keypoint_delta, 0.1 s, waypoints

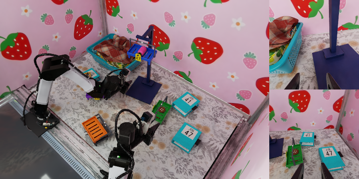R 81 797 492, 71 17 68, 69 0 -72, 29. L -50 913 863, 55 27 79, 77 20 -60, 45. Camera 1025, -1 76 65, 100 1 0

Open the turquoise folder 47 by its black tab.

R500499500497502503503502496 L541514501500476511484487508
